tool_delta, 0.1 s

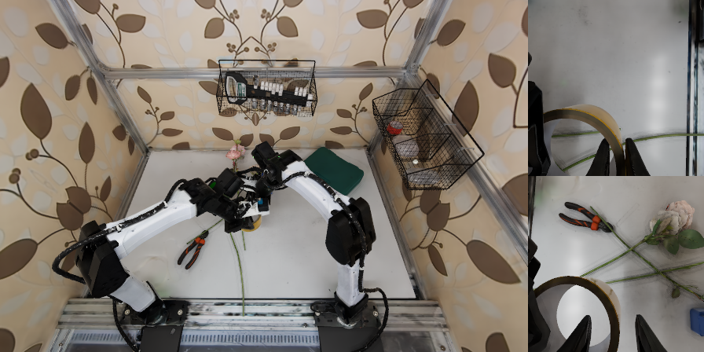R -65 705 445, -55 83 -4, 4 7 100, 37. L -57 714 367, 52 86 3, 7 -1 -100, 12. Camera 899, -1 78 62, 100 2 0

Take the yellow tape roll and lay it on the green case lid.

R501502509499500500501 L498500501500499499488
